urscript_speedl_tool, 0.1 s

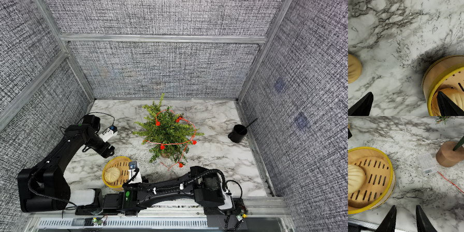R -156 739 235, -12 69 72, 98 -2 18, 27. L -359 754 390, 7 98 18, 84 4 -55, 89. Camera 860, 1 77 64, 100 -1 0

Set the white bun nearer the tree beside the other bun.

speedl(in_tool([0.000, 0.000, 0.000, 0.00, 0.00, 0.00]), a=5) # right
rq_move(180) # right
speedl(in_tool([-0.039, 0.144, -0.014, -0.04, -0.13, 0.48]), a=5) # left
rq_move(11) # left
